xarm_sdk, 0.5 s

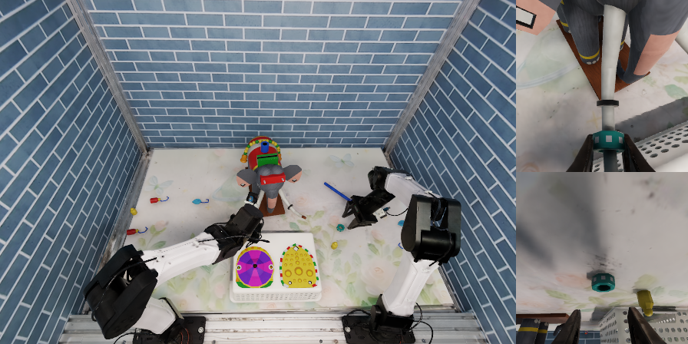R 335 -285 54, -7 42 -90, -98 -18 0, 43. L 305 71 108, 70 -24 -68, -34 -94 -1, 27. Camera -123 63 882, 64 -2 -77, -1 -100 1
right.set_servo_cartesian([334.8, -284.6, 54.1, -179.8, 25.3, -79.8])
right.set_gripper_position(398)
left.set_servo_cartesian([304.8, 71.4, 108.3, -178.8, -47.3, -20.7])
left.set_gripper_position(246)

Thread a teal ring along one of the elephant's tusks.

right.set_servo_cartesian([334.8, -284.7, 54.1, -179.9, 25.3, -79.8])
right.set_gripper_position(393)
left.set_servo_cartesian([317.6, 61.6, 124.1, -180.4, -60.7, -19.3])
left.set_gripper_position(193)
